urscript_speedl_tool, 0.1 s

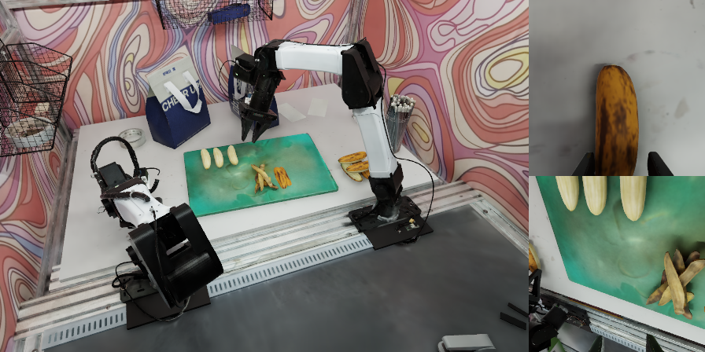R -48 558 782, -32 89 -31, 89 40 21, 30. L -314 678 586, -7 83 56, 99 -2 15, 39. Camera 709, -1 67 74, 100 1 0

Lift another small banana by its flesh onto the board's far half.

speedl(in_tool([0.000, 0.000, 0.000, 0.00, 0.00, 0.00]), a=5) # right
rq_move(169) # right
speedl(in_tool([-0.024, 0.001, 0.028, 0.00, 0.00, 0.00]), a=5) # left
rq_move(146) # left
